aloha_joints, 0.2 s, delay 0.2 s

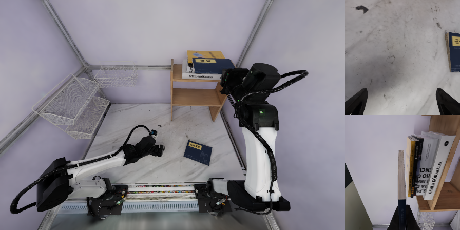R joints -1 79 115 -37 -4 90, 376 -293 558, 100 5 -2, -2 0 -100, 5. L joints -52 80 46 -17 -10 -32, 243 30 99, 51 -40 -76, -37 -90 23, 91. Camera -56 -61 795, 63 -1 -77, -1 -100 1
[-0.911, 1.401, 0.807, -0.292, -0.174, -0.558, 0.98, -0.019, 1.381, 2.005, -0.643, -0.065, 1.565, 0.06]

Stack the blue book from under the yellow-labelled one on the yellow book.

[-0.911, 1.401, 0.807, -0.292, -0.174, -0.558, 0.98, -0.058, 1.566, 2.131, -0.498, -0.119, 1.578, 0.00]
